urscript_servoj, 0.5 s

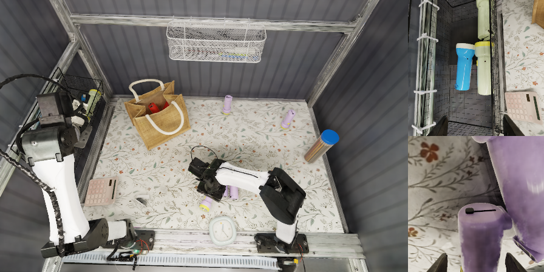R joints 55 108 72 -52 -3 81, 182 -18 33, -4 5 -100, -43 -90 -2, 55. L joints 12 79 117 -86 -22 32, 262 424 407, 54 49 -69, -2 -81 -59, 53. Camera -98 6 968, 53 1 -85, 2 -100 0
servoj([0.9622, 1.8925, 1.2560, -0.9133, -0.0461, 1.4182]) # right
rq_move(102) # right
servoj([0.2050, 1.3751, 2.0439, -1.4977, -0.3769, 0.5609]) # left
rq_move(107) # left

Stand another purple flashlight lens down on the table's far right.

servoj([0.9679, 1.9274, 1.2438, -0.8961, -0.0420, 1.4261]) # right
rq_move(142) # right
rq_move(106) # left
